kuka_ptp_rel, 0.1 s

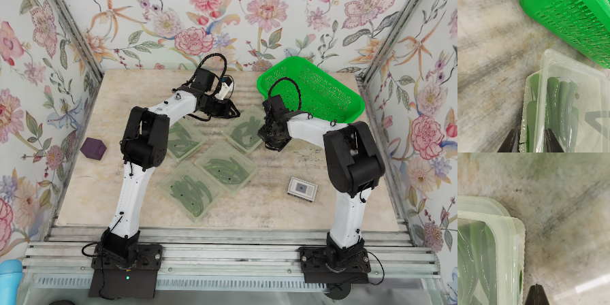R joints 23 114 74 -27 2 64, 410 -133 31, 36 11 -92, -59 -74 -32, 1. L joints -22 140 111 -26 39 -10, 502 -10 63, 18 -74 -65, -49 -64 59, 24. Camera -148 13 885, 51 0 -86, 1 -100 1

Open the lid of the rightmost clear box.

R: PTP_REL {A1 0.02, A2 -0.03, A3 -0.03, A4 0.06, A5 0.03, A6 -0.08}
R: GRIP(1.8)
L: PTP_REL {A1 -0.02, A2 -0.01, A3 0.11, A4 -0.21, A5 -0.28, A6 0.11}
L: GRIP(23.9)
